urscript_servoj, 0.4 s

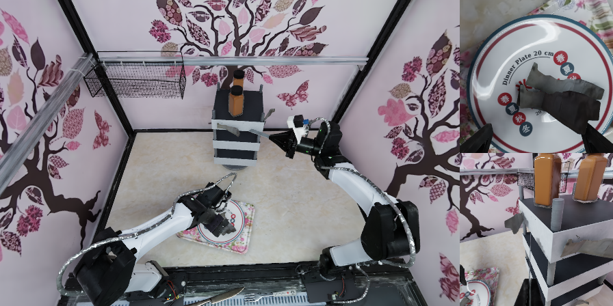R joints 4 85 62 15 -58 -5, 393 -135 315, 46 89 -8, 89 -46 -3, 2. L joints -47 79 48 -40 2 2, 202 99 70, 22 -24 -95, -74 -68 0, 92. Camera -112 80 870, 62 -7 -78, -9 -100 2
servoj([0.0672, 1.4804, 1.0775, 0.2575, -1.0199, -0.0878]) # right
rq_move(250) # right
servoj([-0.8134, 1.3831, 0.8299, -0.6938, 0.0334, 0.0414]) # left
rq_move(4) # left

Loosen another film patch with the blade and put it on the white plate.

rq_move(255) # right
servoj([-0.8134, 1.3826, 0.8298, -0.6924, 0.0336, 0.0414]) # left
rq_move(0) # left
